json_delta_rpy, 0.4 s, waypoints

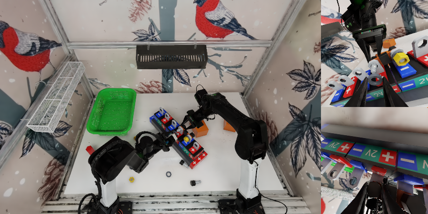R 366 -65 140, -12 64 -76, -80 -52 -31, 26. L 324 -5 137, 60 -80 -4, -70 -50 -51, 29. Camera -111 72 887, 64 -1 -77, -2 -100 0

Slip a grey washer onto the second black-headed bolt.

{"right": {"position": {"x": -2.0, "y": 3.4, "z": -1.0}, "rotation": {"roll": 0.1, "pitch": -0.5, "yaw": 0.5}, "grip": 0.00}, "left": {"position": {"x": 1.8, "y": -1.4, "z": 0.6}, "rotation": {"roll": -0.1, "pitch": -0.1, "yaw": 0.3}, "grip": 0.00}}
